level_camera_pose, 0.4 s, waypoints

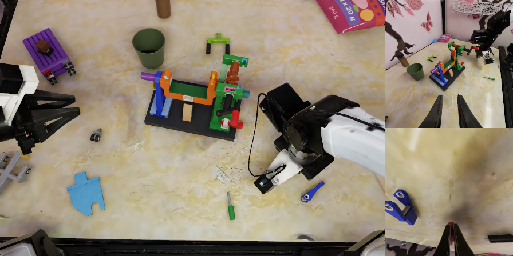R 235 675 223, 24 97 11, -60 6 80, 8. L -216 479 254, 85 30 44, 46 -1 -89, 24. Camera 712, -1 91 41, 100 1 0
R559669306524597511440506580008 L446620313585530544546499411024

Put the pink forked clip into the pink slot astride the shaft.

R558663308521596516440499580000 L446620313585529544546499411023
